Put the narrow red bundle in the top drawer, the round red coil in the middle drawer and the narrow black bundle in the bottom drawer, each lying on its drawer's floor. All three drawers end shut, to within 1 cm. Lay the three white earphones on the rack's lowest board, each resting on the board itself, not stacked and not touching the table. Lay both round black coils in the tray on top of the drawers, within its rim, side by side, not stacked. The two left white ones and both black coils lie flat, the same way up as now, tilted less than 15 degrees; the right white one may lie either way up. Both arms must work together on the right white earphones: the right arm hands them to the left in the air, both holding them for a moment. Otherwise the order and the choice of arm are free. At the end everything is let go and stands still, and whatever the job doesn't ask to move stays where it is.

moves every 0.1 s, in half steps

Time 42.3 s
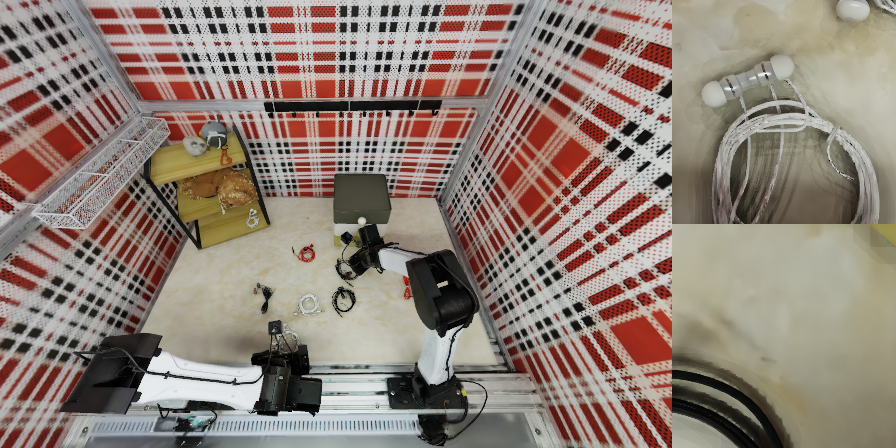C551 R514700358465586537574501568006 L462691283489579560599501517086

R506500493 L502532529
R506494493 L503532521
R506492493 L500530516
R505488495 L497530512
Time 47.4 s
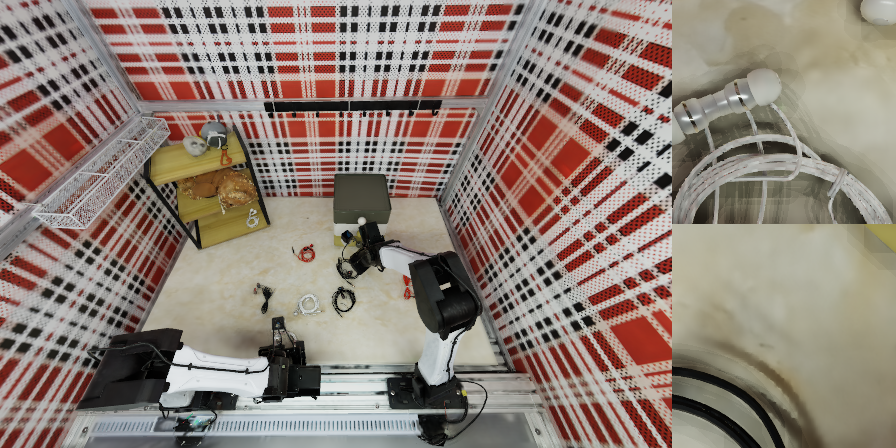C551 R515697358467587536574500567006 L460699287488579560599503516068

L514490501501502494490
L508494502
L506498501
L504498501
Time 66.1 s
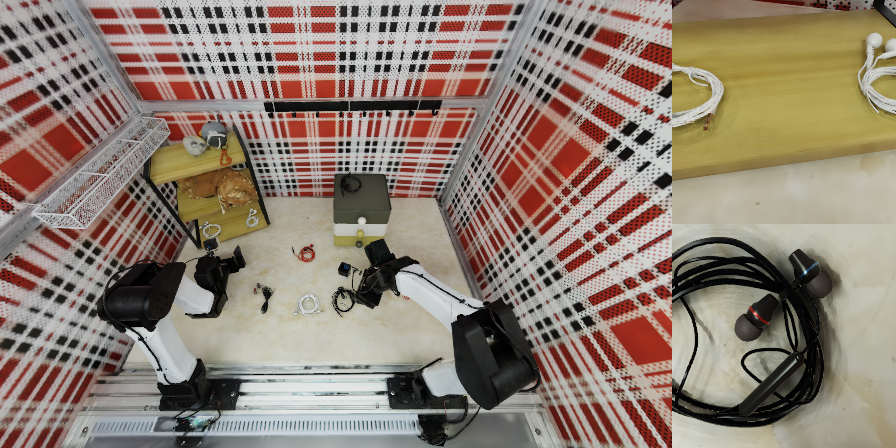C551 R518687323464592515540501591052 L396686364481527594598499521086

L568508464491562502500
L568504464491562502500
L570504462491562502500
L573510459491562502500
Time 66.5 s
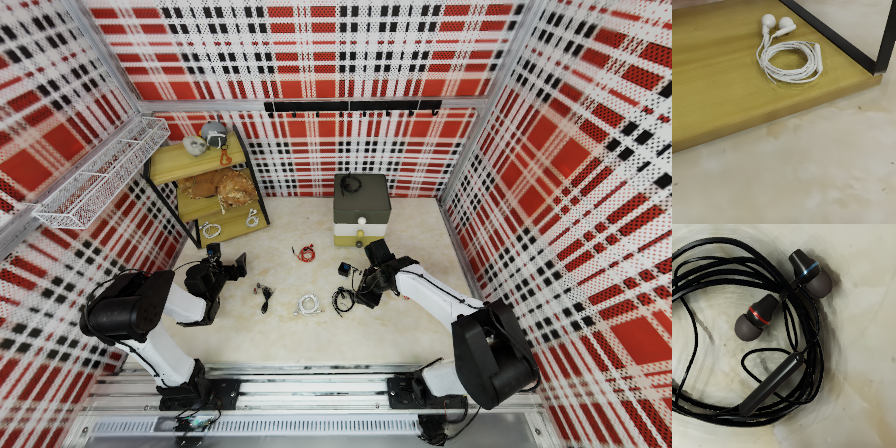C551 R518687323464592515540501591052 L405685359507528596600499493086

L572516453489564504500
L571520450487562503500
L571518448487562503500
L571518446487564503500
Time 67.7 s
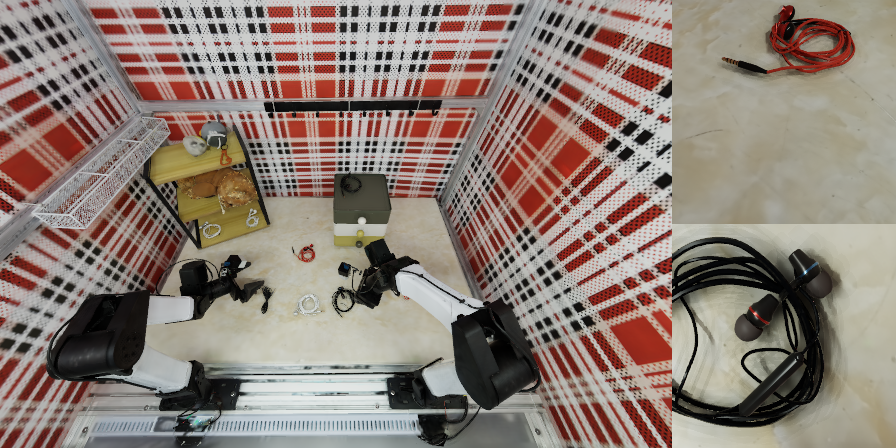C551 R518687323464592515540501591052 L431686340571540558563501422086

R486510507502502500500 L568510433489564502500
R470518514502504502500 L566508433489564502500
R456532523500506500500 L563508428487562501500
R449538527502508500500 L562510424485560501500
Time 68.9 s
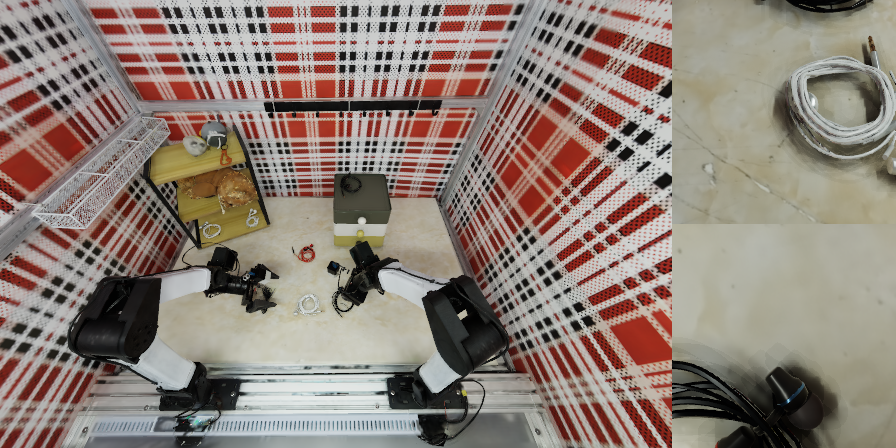C551 R509696329463591517543501590052 L450687325586550506504504400086

R502522490 L518498465485518493500
R503526488 L515498469485516493500
R505530487 L514498472485516493500
R505534487 L517496471485516493500
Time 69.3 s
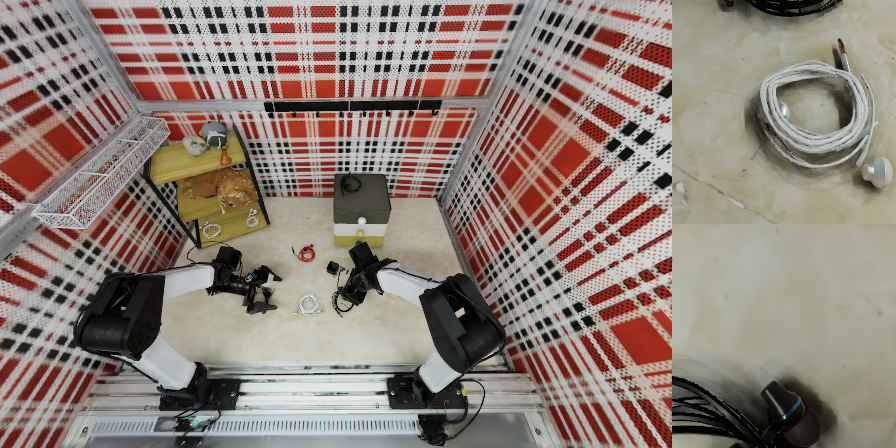C551 R508698329462591518543500590052 L452687323586551499497504400086

R505530487 L512496474485512493500
R505522489 L510496476485508493500
R505516489 L505498479483504492500
R507516487 L506496483483502492500
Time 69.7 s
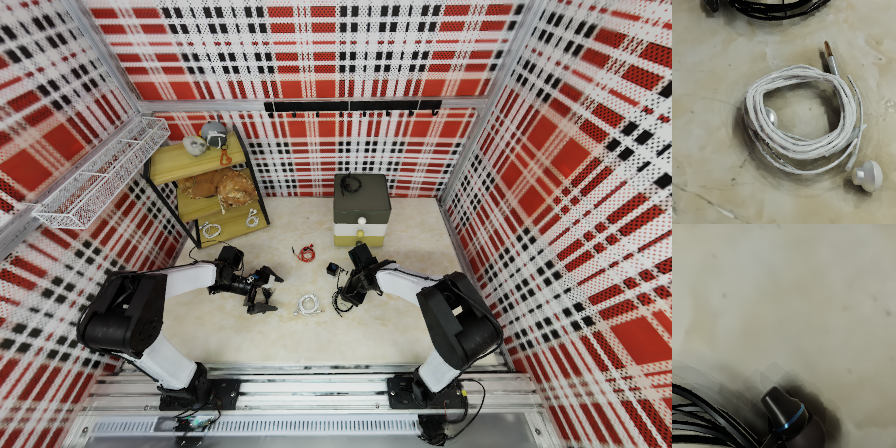C551 R508699329463591518543500590052 L453687322586551497494505400086

R507516487 L505496485485502493500
R507516487 L505496485485502493500
R507514489 L505496485487502493500
R506508493 L505496489489502493500
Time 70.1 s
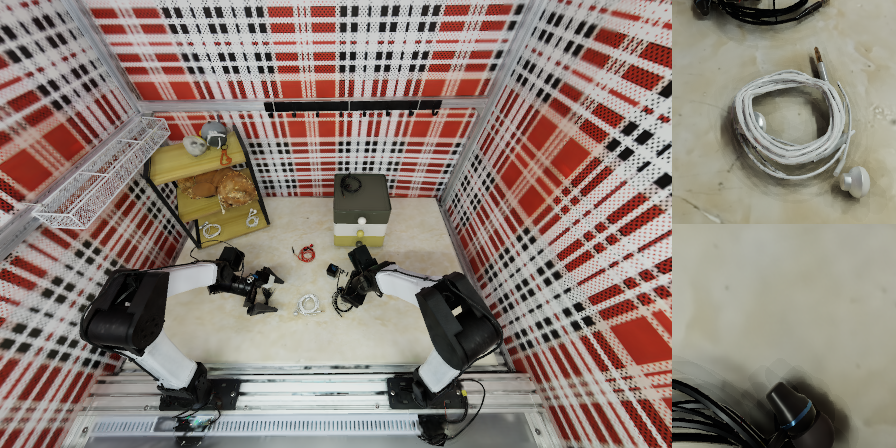C551 R508700329463591518544500590052 L453687321587549494493500400086

R506508493 L502496492493500496500
R506508493 L501498496
R506508493
R506508491
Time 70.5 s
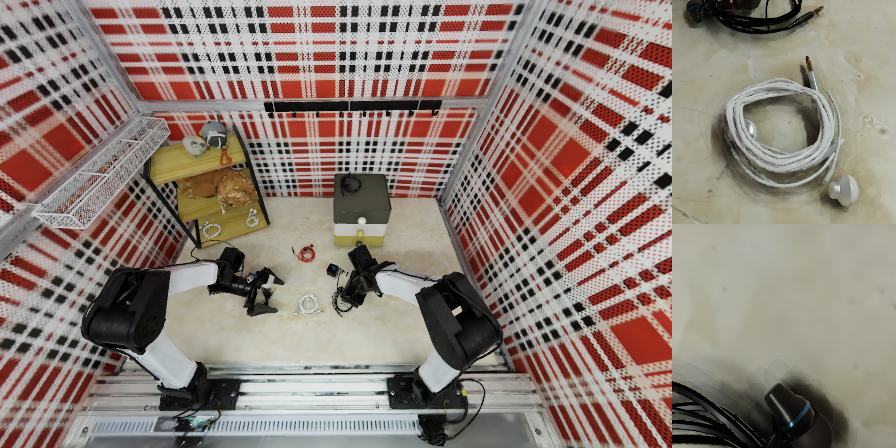C551 R508700329463591518544500590052 L453687320588547493493498400086

R506508491
R506508491
R506508491
R506508491
R506508491
R506508491498500498460
R506508491498500498460
R506508491497500497466
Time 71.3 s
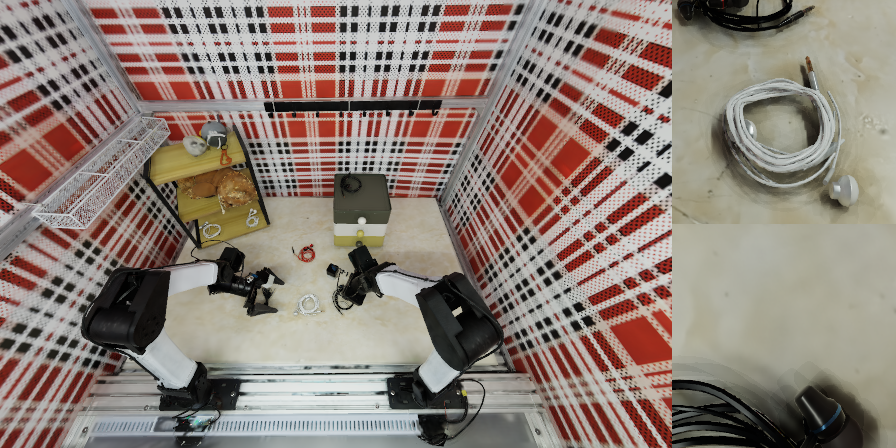C551 R508700329462591519544500590032 L453687320588547493493498400086

R506508491497500495468
R506508491497500495468
R506506491497498495468
R506508491 L517504498
R506508491 L533506497502498500500
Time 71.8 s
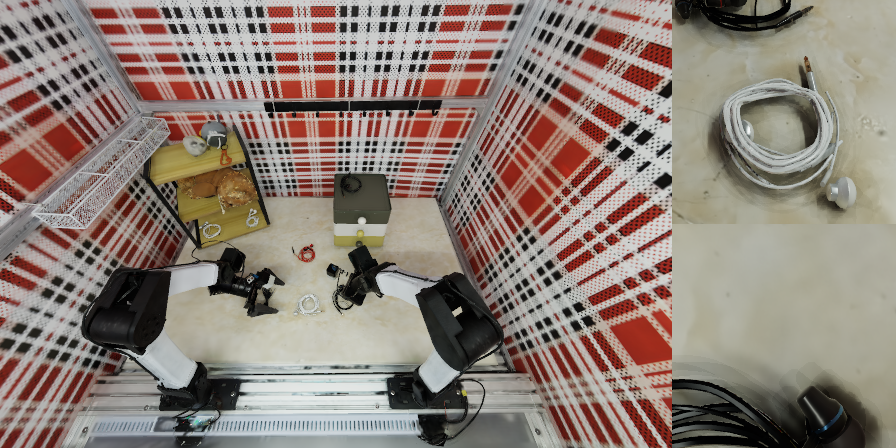C551 R508700329462591519544500590032 L455688319588547492493496400086

R506508491 L556510498502496500500
R506506491 L568510507504490501500
R506508491 L574512517506488501500
R506508491 L572510524508484502500
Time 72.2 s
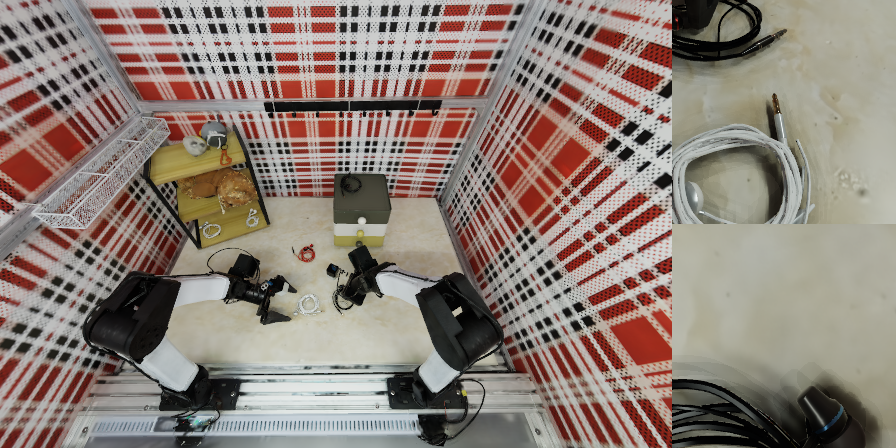C551 R508700329462591519544500590032 L465691314588547490492494401086

R506508491 L550504534510484502500
R506508491 L543508536510484500500
R506506491 L538514533510484502500
R506508491 L531518527508488502500
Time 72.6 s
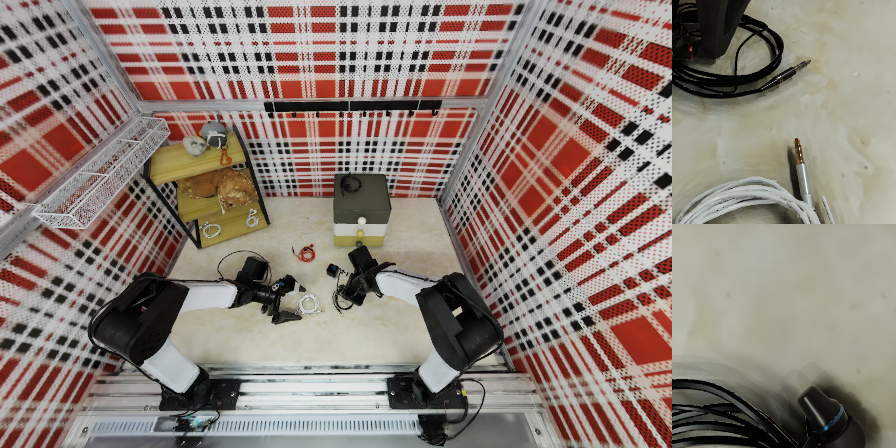C551 R508700329462591519544500590032 L473691315588547494496496400086

R506500491 L522526521505490503500
R506492491 L511530525506492501500
R506492491 L505526522505492503500
R506488491 L504526517505494503500
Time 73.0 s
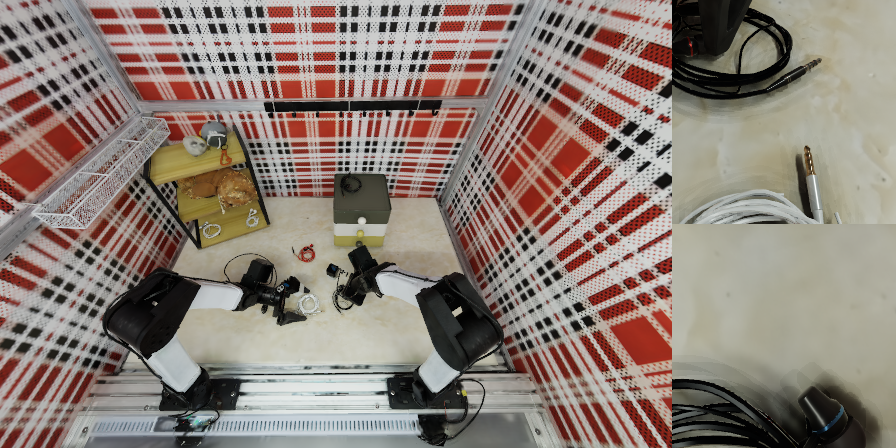C551 R508700329463591519544500590032 L475694316588547496498495400086

R506484491 L502524517506494501500
R506480493 L503528515506496501500
R505480495 L503530513505496503500
R505480495 L503528513505496503500
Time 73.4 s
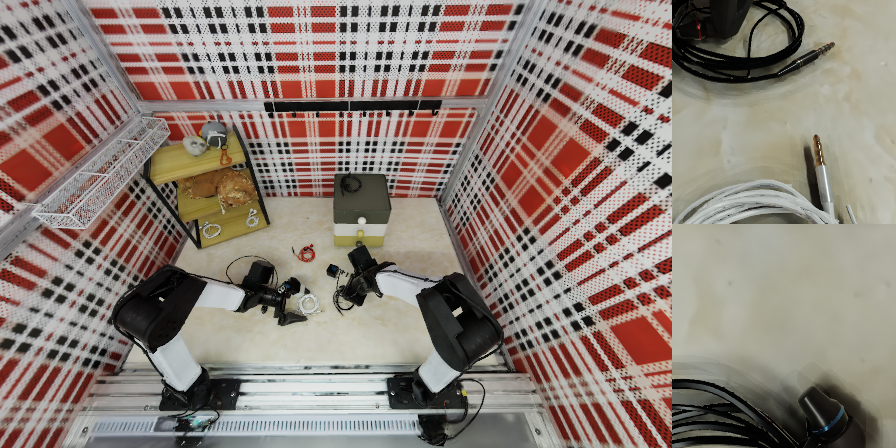C551 R508700328464592518545500589032 L475697317588547496499495400086

R503482497 L503526513506496501500
R502482498 L501522513506496501500
R502482498 L501516513505498503500
R502482498 L501510513505498503500
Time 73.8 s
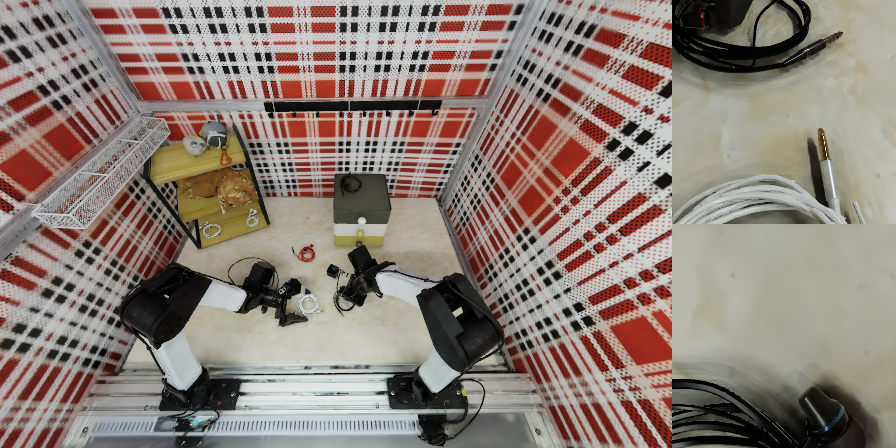C551 R509700327465592517545501589032 L475699317588547497499495400086

R500482500 L501510513505498503500
R497482505 L501510513505498503500
R493484511505498505490 L501510513505498503500
R491486514507500506490 L502510511505498503500
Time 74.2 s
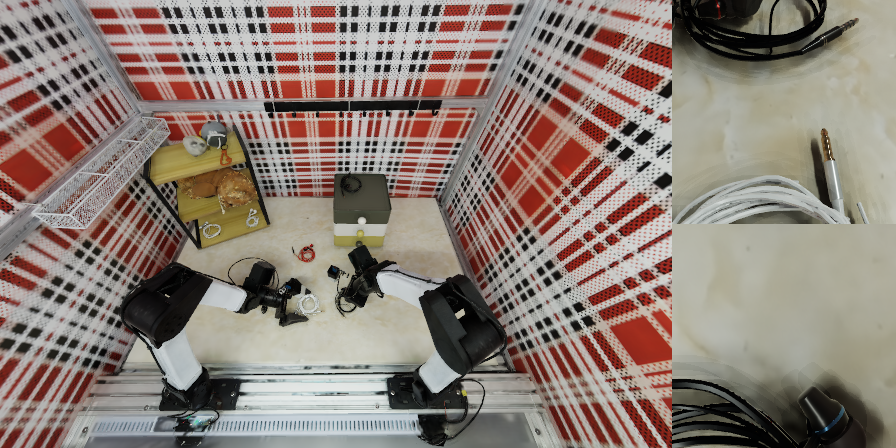C551 R510699326467593515544501590032 L476699317588547497499497400086

R491488514505500505490 L500510510
R491492512505500505490 L499508506
R493494511 L497508503
R497498505 L498506502
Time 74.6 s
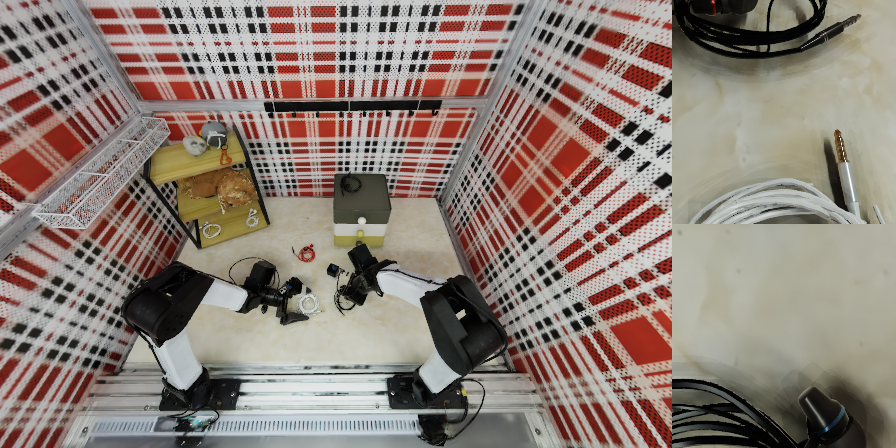C551 R509698327465592517544500590032 L476699318588547499499499400086

L496506499
L496506499
L497506497
L498506498
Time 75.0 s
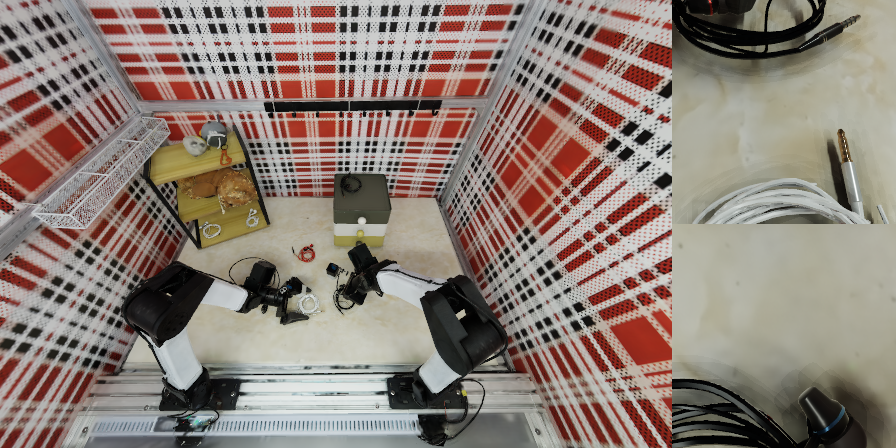C551 R508697328464592518544500590032 L476699319588548499499500400086

R501502496 L499506496
R501502496 L499504496
R501504496 L497504495
R503504497 L497504495
R503504497 L497504495
R503504497 L499504496496500501460
R501504496 L499504496496498501460
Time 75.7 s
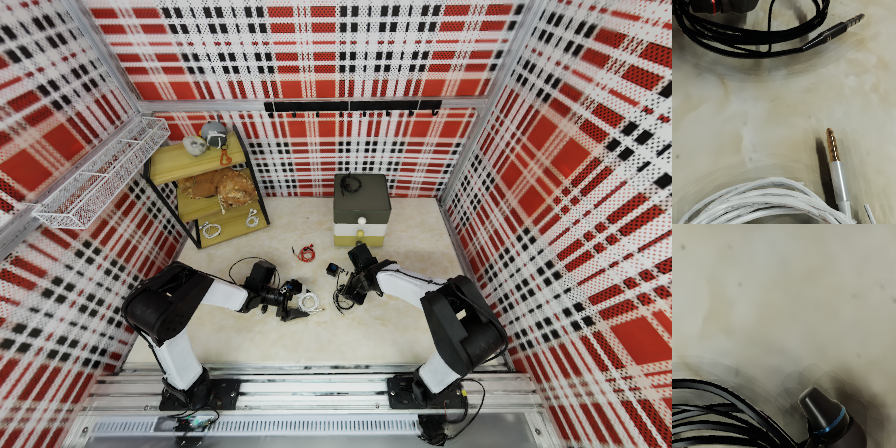C551 R508697328464592517544500590032 L476699319588548499499500400067

R501502496 L497504495496498501460
L497504495496498501460
L497504495496500501460
L497504493496500501460
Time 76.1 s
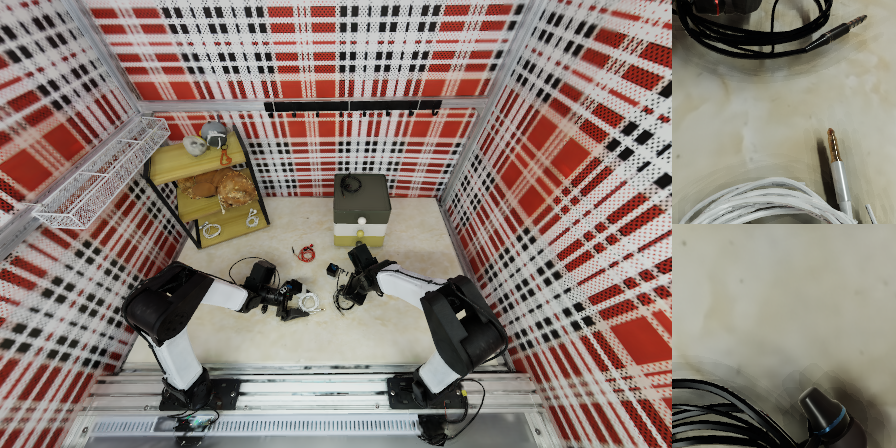C551 R508698328464592517544500590032 L476699319588548499499500400067

L497492493
L499478496
L499478496
L498480498
L502482502
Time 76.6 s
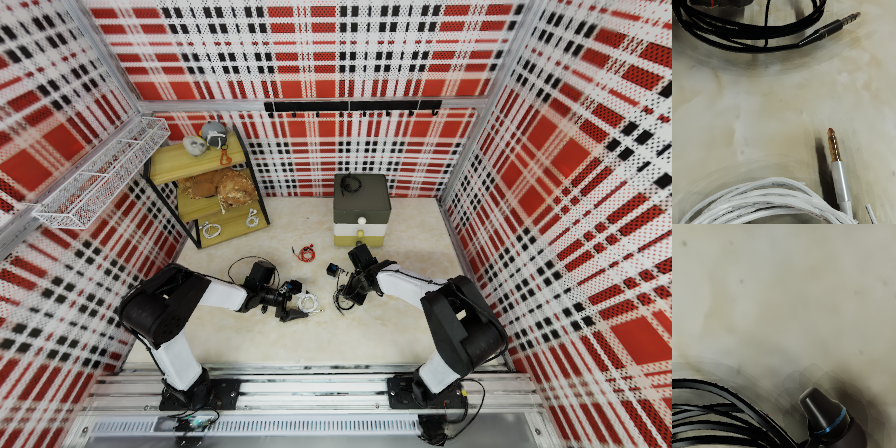C551 R508697328464592517544500590032 L475699318587549498500497400067

L503482503
L503482505505500497490
L503482505505500497490
L503482505505500497490
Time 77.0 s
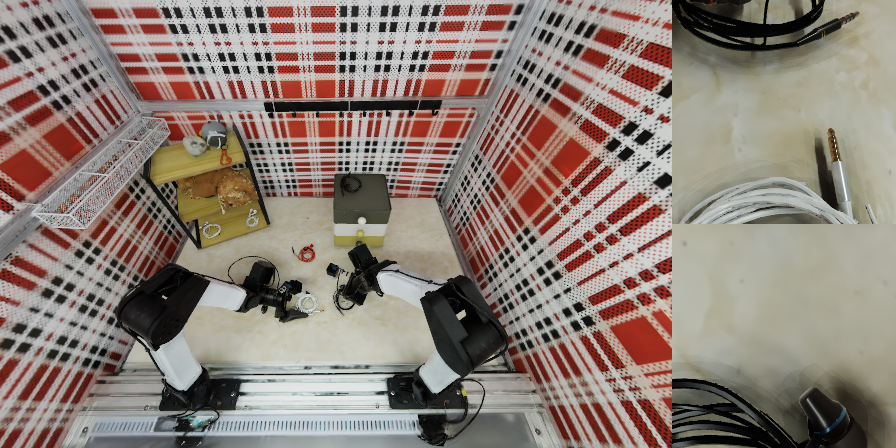C551 R508697328464592517544500590032 L475699318587550498501495400067

L503484505507502495490
L505484505507502495490
L505486505508502494490
L507486506508502494490
